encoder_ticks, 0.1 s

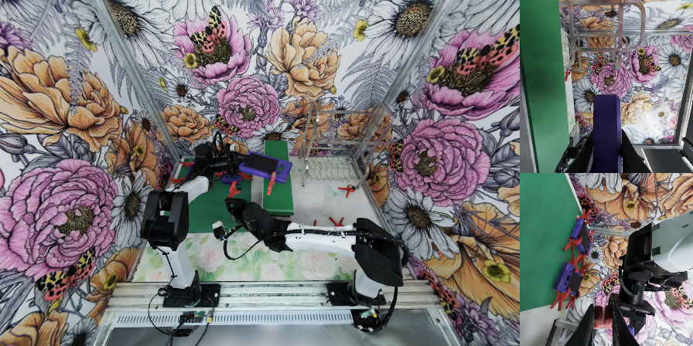R joints 67 106 68 25 22 -90, 273 170 229, 70 68 -21, 9 21 97, 18. L joints -6 111 73 38 72 -91, 453 99 275, 23 -97 -1, 0 -1 100, 22. Camera -65 58 796, 65 -1 -76, -1 -100 0
2807,3249,2820,2330,2296,1022,18,1983,3308,2883,2484,2862,1014,22

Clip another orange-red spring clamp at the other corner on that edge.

2789,3248,2806,2496,2308,1027,0,1983,3308,2883,2484,2862,1014,0
